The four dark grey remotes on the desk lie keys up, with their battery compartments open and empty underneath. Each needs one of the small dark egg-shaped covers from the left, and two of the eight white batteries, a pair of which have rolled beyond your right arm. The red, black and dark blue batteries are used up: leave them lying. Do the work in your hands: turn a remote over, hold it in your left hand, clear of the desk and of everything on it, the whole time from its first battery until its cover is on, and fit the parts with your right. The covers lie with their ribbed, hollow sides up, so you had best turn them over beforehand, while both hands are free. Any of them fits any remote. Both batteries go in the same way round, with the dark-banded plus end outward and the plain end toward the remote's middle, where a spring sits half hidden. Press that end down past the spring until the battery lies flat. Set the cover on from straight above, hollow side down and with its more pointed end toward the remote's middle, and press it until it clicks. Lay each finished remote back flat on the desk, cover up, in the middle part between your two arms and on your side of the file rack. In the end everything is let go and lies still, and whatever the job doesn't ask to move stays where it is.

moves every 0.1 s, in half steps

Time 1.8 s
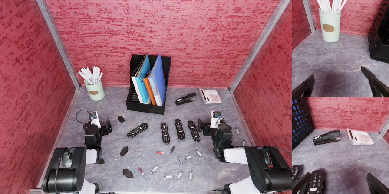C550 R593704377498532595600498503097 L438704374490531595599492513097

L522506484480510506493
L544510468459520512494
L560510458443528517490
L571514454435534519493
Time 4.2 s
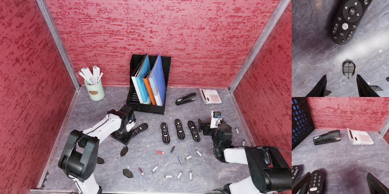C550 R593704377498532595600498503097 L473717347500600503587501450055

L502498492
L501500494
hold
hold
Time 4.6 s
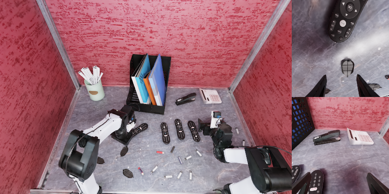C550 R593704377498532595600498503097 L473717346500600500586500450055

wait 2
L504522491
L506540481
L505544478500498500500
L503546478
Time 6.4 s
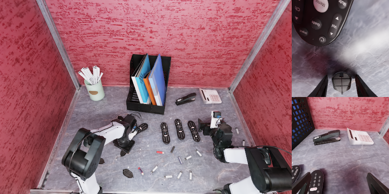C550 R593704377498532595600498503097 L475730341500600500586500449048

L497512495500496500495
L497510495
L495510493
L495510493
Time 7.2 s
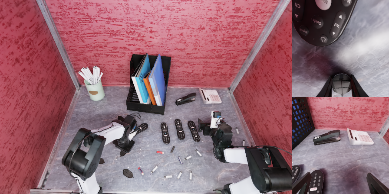C550 R593704377498532595600498503097 L475730341500600501587501451033

L499504494498500500468
L499504494
L499504494
L499504494
L497504493
L497504493
L499504494
L499504494
L497504493
L497504493
L499504494
L499504494
L499504494
L499504494
R496462499503478503494 L498492491
R493426496507456506494 L498480491
R458414487512436509491 L501450494510510482490
R416418480514424509494 L503420497520522463490
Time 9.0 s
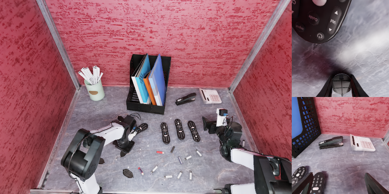C550 R594695376482527595598502518088 L475729339504600501586497450033

R373462465510414510492 L509392504531532449490
R364488457506412509495 L519382518539536443490
R363492452510414510492 L541396519539542443490
R363492452514414511494 L560412517539546443490
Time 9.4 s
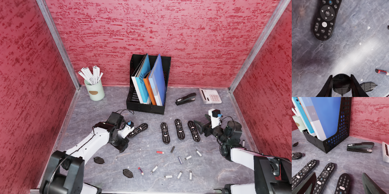C550 R576694371445523580583508555078 L477714340531594515577485438033

R367486451518416512491 L579422525542546439490
R372478450522418513494 L589424533544544436490
R374468451526418514492 L598420539549544435490
R377464453528420514494 L599416544551542433490
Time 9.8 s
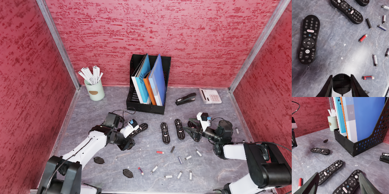C550 R556695364417516553555510583068 L488707342559579519558475423033

R379464452525420516491 L601410546553542432490
R384470449523422515494 L601410546554542430490
R400474452519430514492 L601410544554542430490
R417478458517440514495 L602410540556542430490
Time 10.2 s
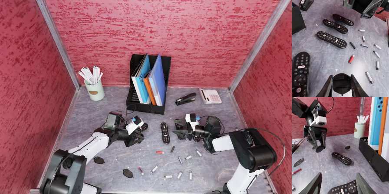C550 R540693359403507523524506597059 L499702346580556520539475412033

R442482467512454511500 L602402538556542428490
R454484474510464508500 L598396537559540427490
R472486480507474506500 L583396532555536434490
R479490485505482503500 L570398525551532441490
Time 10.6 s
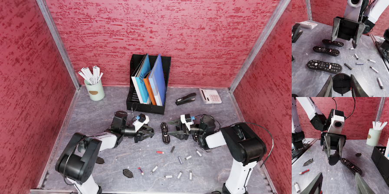C550 R532691354400501503503500600057 L515696352597523510515482403033

R488496491502488502500 L552402517547524453490
R491500496500492500500 L540410515543520460490
R494502501 L528416514537514469490
R493502503 L519426514532510474490
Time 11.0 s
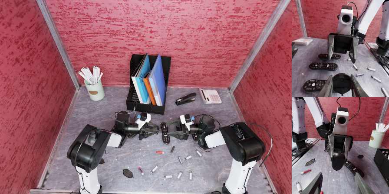C550 R531690353400500500500499600057 L520691353600508504504489401033

R495502503 L512440511526506483490
R495504503 L510452508523502487490
R496506501 L508460510518500492490
R496508501 L506464509518500492490
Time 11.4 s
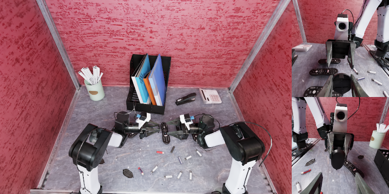C550 R531690354400500499499499600057 L521688353600503502502494400033

R498506500 L506470511516500493490
L506470511516500493490
L504476511511500494490
L503484507507500497490
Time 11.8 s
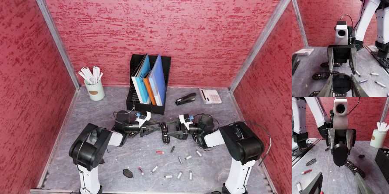C550 R531691353400500498498500600057 L522684354600500502502500400033

L502494502
hold
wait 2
R483498503 L500500500500500500506
R465496503
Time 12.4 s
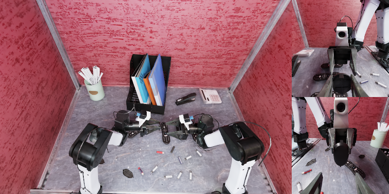C550 R530691353400500497497500600057 L522684354600500502502501400033

R448496503
R443498506
R457500511500508502500
R470502514500510502500
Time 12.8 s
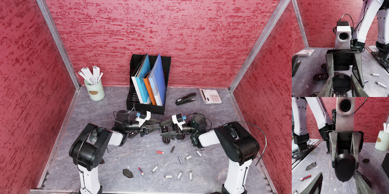C550 R522690352400500494494500600057 L522684354600500502502501400033

R485502515500510500500
R491496514502508500500
R495494513502506500495
R496494509502506500495
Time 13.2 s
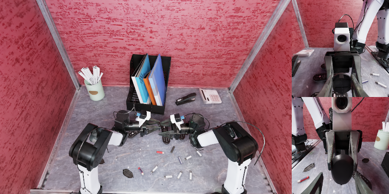C550 R520691353400501496496502600055 L522684354600500502502501400033

R496496507504506501493
R497496505504504501493
R499494506504504501493
R499496506504504501493
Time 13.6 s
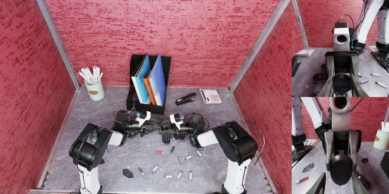C550 R520691353400501497497501600044 L522684354600500502502501400033

R499496504502502500493
R500496502502502502493
R500496500502500502493
R500496500502500502493
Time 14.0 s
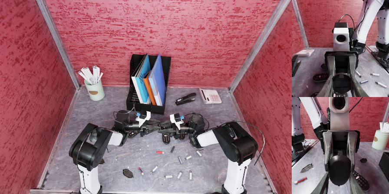C550 R519691354400501499499500600035 L522684354600500502502501400033

R500496500500500500493
R500498498500500500493
R500498498500500500493
R500498498500500500495
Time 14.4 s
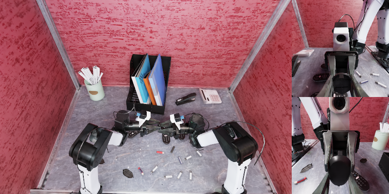C550 R519691354400500499499500600032 L522684354600500501501501400033

R500498498500500500506
L500502500500500500521
L500502500500500500521
L500502500500500500513
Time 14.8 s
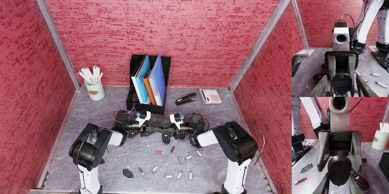C550 R519691354400500499499500600032 L522684354600500501501501400053

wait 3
R512498501 L484502501
R525500499 L467500501
R549506490486514491500 L452510512484484509500
R570514478469528483500 L439520526468466516500
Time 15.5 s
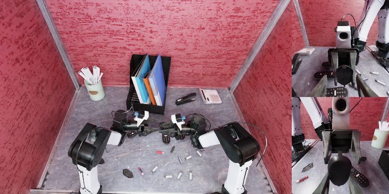C550 R523691352400502502502504600032 L518685355600501504504497400053

R584520473458540477500 L436526533452454523500
R584530479453548472500 L436526542450448524500
R583548483445552468500 L433540547443444527500
R586562481438552466500 L429554546436442529500
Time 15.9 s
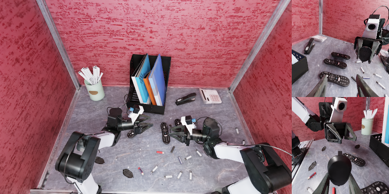C550 R535688347404514523525520595032 L510686361596514526528478407053

R589570478434554465500 L427558544434440531500
R591576474432554465500 L425552543435440529500
R595580469430554465500 L425542545439440528500
R596582463428554464500 L423540543439438528500
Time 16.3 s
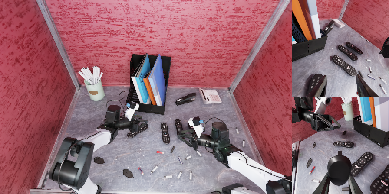C550 R548692345416535542553534578032 L501693368583537542556459428053

R597582457426554466500 L422540541439438528500
R597576455425554468500 L419538536439438528500
R595562457429554469500 L415538533439438528500
R595550457433554469500 L416544531436438529500
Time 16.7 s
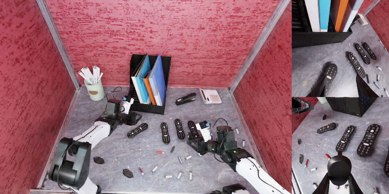C550 R561700339436561547576543548032 L492696376564558551577452458053

R594546455435554470500 L416560527433438529500
R596544451435556470500 L416570519430438530500
R597542449435556470500 L416574511432438531500
R597540447437556470500 L417572507432438531500
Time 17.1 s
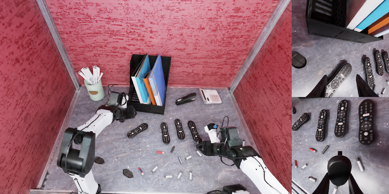C550 R575704334459581542591539514032 L483703383542579545590456495053

R595540447437554470500 L420572503434436531500
R594540444437554470500 L422572500434436531500
R585546447439554471500 L424572494434436531500
R578552449441554469500 L425570488432436531500
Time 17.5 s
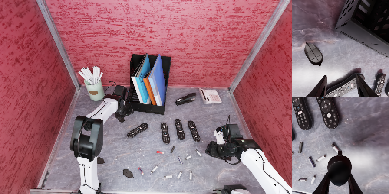C550 R587710328481595524595524480032 L476713389521593529590470531053

R556568459441554469500 L430562481439444528500
R539576470443556469500 L434552474445450527500
R524570483462542478500 L444538464454460523500
R514558493481528486500 L452526465461468518500
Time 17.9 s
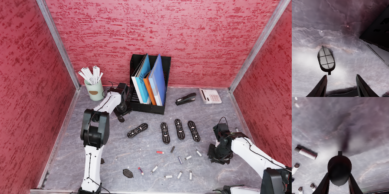C550 R592722324497600501590503456032 L471721392507599512583487554053

R510544500495516493500 L460516465470476514500
R508544493497510495500 L464512468475482513500
R504538489495506497500 L468508467479488510500
R504532491494504499500 L473506472484490509500
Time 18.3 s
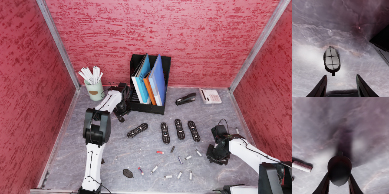C550 R593727325499600503588502452032 L469722391504600506580493560053

R502526490494502499500 L475506472486492507500
R503524488492502498500 L476504477486494507500
R503520484492502498500 L478504477488496508500
R504516482490502498500 L480504479491496506500
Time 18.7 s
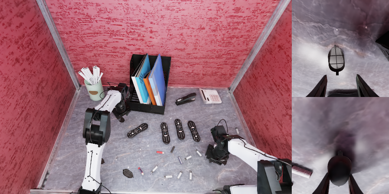C550 R593729326499600504587503452032 L467722390502600503579496561053

R504514480490500500500 L487504485493498505500
R502512480490500500500 L494504489495498503500
R503512478488500499500 L498504491
R503512478488500499500 L501502496
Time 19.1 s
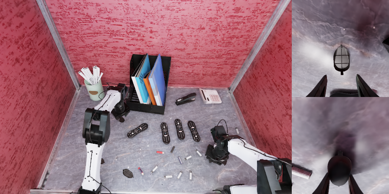C550 R593729326499600503587502452032 L466722388501600501578499563053

R502510480490500500500 L500502498
R503506484494500499500 L502502498
R503502488
R502502492
R502502492
R502502492
R502502492
R502502492
R502502492
R502502492
R502502492
R502502492
R502502492
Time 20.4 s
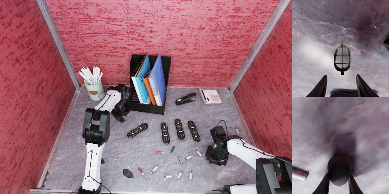C550 R593730325499600502587501451032 L466722388500600500578499563053

R502500492496500499516 L502526502
R502498492496500499516 L503552505500498500500
R502490492496500499511 L503554507
R501482496 L503544513
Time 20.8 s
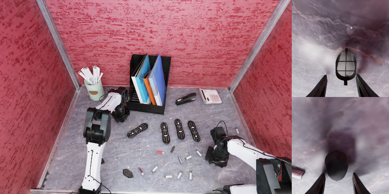C550 R594730323500600498587499451047 L466729386500600497577502563053

R499464504 L503522517507498497500
R497450514 L502508519509498498500
R496452530512500503500 L503508517507498497500
R495460542516500503500 L505508515507500497500
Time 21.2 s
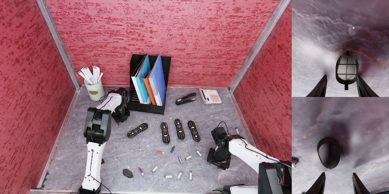C550 R594727319501600493587496451047 L466730386500600497577502563053

R495474542516500503500 L505508515507500497492
R493478541516500503500 L505508515507500497492
R494478546518500502500 L503508515506500499495
R494478548520500502500 L502508511
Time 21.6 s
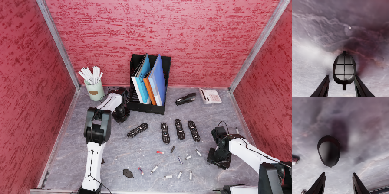C550 R594726319501600493587496452047 L466730387501600498577501563045

R495482544518500502500 L500506510
R495488532514500503500 L500506510
R496494520508500502500 L500506510504500501460
R497498512 L500508510504500501460
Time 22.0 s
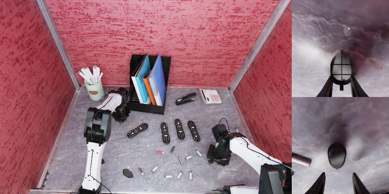C550 R594724323500600499587499451047 L466730387501600498577500563032

R497500505 L498506508504500501468
L498506508504500501468
L498506508504500501468
R498470500514486509500 L498494508
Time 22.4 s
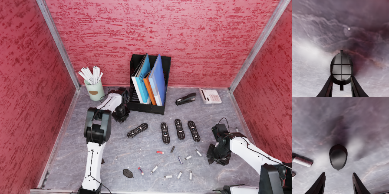C550 R593723324500600501588501452047 L466730387501600498577500564032

R498442502529470518500 L498482508
R482422506542456525500 L500458508518516494490
R467424503541448527500 L502432511534530487490
R439442507537440528500 L504408509547544481490
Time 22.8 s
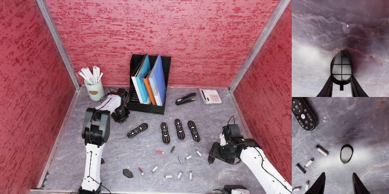C550 R592711327488596523593519470047 L466730386503600503581496559032

R425452517538440531500 L508384518556550477490
R415458527542440532500 L523370525565554473490
R409458536548440533500 L538372524567558471490
R404462537550440533500 L558388508567560471490
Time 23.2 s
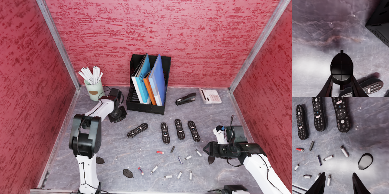C550 R583704330470588536594533497047 L467719384515597521589478540032

R402464538550440533500 L569402500565560471490
R403460541552440534505 L577410494567560471490
R401454542556440534505 L582410497569560472490
R403450543558440535500 L591406497572562470490
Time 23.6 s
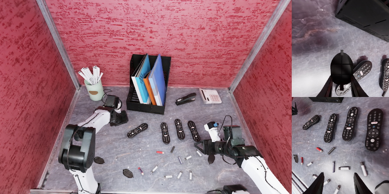C550 R569699336445571544583544533051 L475714378535585538591459506032

R401450540558440535500 L595400496574562469490
R401446540560440535500 L594398491576562469490
R402444538562440536500 L592396489576562469490
R402440536564440536500 L593394487577562467490
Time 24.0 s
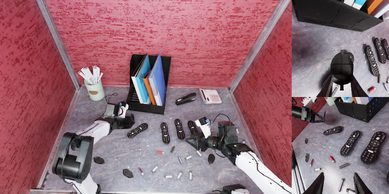C550 R556694343424551541564544563051 L486709373556569545583451473032

R405436533566440537500 L591392485578562468490
R408434529566438537500 L590392478578562468490
R409432526568438537500 L590388472578564468490
R409426524570438537500 L590384470581564466490
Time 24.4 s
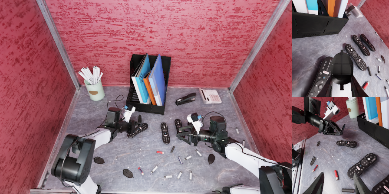C550 R545691348410532530541538583051 L495706369573552544568450446032

R411414526573440540500 L589386466581564466490
R422412518570446537500 L586394461579562466490
R437422509560452533500 L583406456577562467490
R453436498548462525500 L580412452574562469490
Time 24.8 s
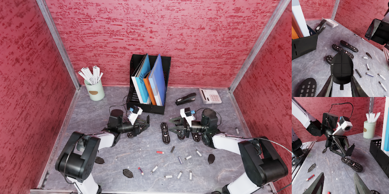C550 R533684355401511513514517597051 L507697364590528534543462418032

R464452494537468520500 L576412449576562469490
R477468491526478514500 L568414451572556470490
R484482490516482510500 L557418455565548473490
R490490488509488506500 L544422466556538477490
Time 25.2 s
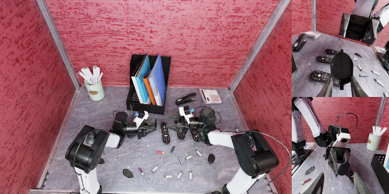C550 R528677356400501502502502600051 L518693357599510514516480403032

R492496490505490503500 L534424475551532480490
R494500491503494503500 L524434483542524484490
R493504492 L517444487534518487490
R495506495 L512454490527514489490
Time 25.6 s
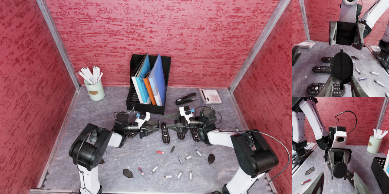C550 R528676355400500501501499600051 L521689355600503506507491401032

R495508495 L511458494522512492490
R497508495 L509462496520510494490
R497502495 L509462496518508494490
L509464496517508496490
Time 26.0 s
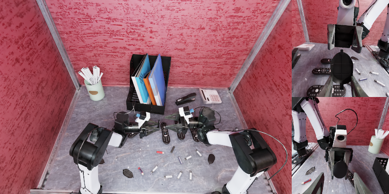C550 R528677354400499499499500600051 L521688354600502505505494400032

L509466496515508495490
L507470497513506497490
L503478497511504496490
L501484496507502497490
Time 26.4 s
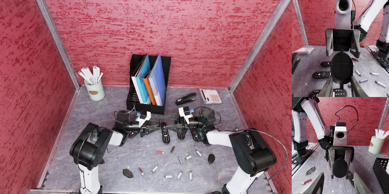C550 R527677354400499499499499600051 L522685354600501502502498400032

L500488498
L500490500
L500490500
L500492500
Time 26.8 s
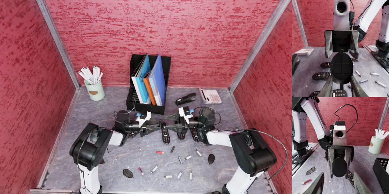C550 R527677354400499499499499600051 L522685354600500501501500400032

L500494500
hold
hold
hold
R478496499 L500500502500498500506
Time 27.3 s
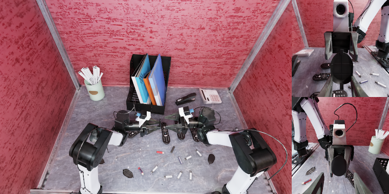C550 R527677354400499499499500600051 L522684354600500501501500400032

R455488499
R453488500
R463484511
R482488519504508501500
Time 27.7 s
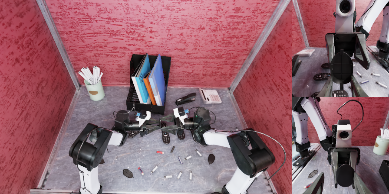C550 R522677352400500496496502600051 L522684354600500503503500400033

R484490517504506501500
R487490514504506501495 L501502496
R487490514504504501495 L501502494
R487490512504504501493 L501502494
